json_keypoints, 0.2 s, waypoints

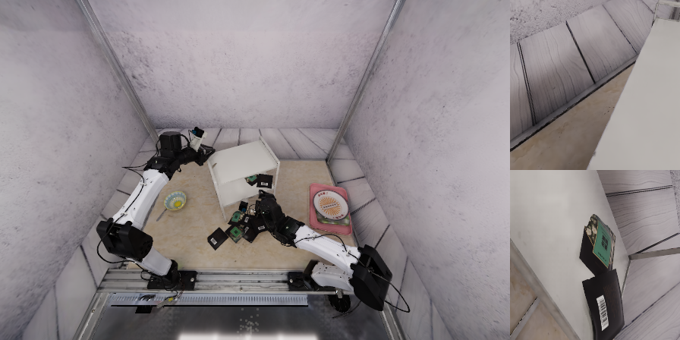R 298 -77 222, 89 31 -35, 42 -23 87, 50. L 450 143 372, 69 -64 -35, -68 -74 0, 12. Camera -129 -63 893, 66 1 -75, 1 -100 0
{"right": {"points": [191.5, -114.5, 263.4, 282.8, -69.2, 191.0, 312.6, -85.7, 252.4]}, "left": {"points": [367.7, 219.3, 414.2, 439.3, 131.2, 372.0, 461.2, 155.0, 371.9]}}

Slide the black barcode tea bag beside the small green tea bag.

{"right": {"points": [194.8, -136.1, 270.6, 290.1, -93.2, 202.0, 313.1, -95.7, 268.3]}, "left": {"points": [367.4, 219.6, 394.4, 434.7, 132.9, 343.4, 456.3, 156.6, 341.7]}}
